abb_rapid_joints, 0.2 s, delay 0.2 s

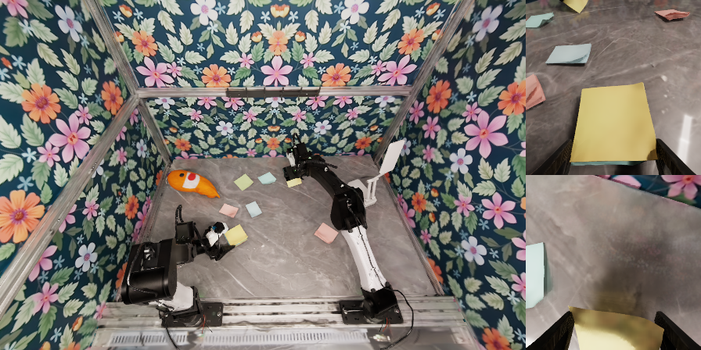R joints 20 152 140 -47 1 0, 595 -91 42, 50 17 -85, 33 -94 0, 75. L joints 9 87 17 12 57 50, 257 204 31, 42 -77 -47, -87 -49 2, 75. Camera -122 62 893, 64 0 -77, -1 -100 -1
T_ROB_R: MoveAbsJ [20.0,152.1,140.3,-46.6,1.1,0.4], vmax, fine, tool0;
T_ROB_R: g_MoveTo 74.6;
T_ROB_L: MoveAbsJ [9.5,86.7,17.4,12.4,56.7,50.1], vmax, fine, tool0;
T_ROB_L: g_MoveTo 75.4;

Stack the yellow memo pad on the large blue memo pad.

T_ROB_R: MoveAbsJ [20.0,153.8,137.8,-39.5,0.8,0.3], vmax, fine, tool0;
T_ROB_R: g_MoveTo 71.9;
T_ROB_L: MoveAbsJ [9.3,88.8,16.7,16.2,56.2,49.8], vmax, fine, tool0;
T_ROB_L: g_MoveTo 72.0;
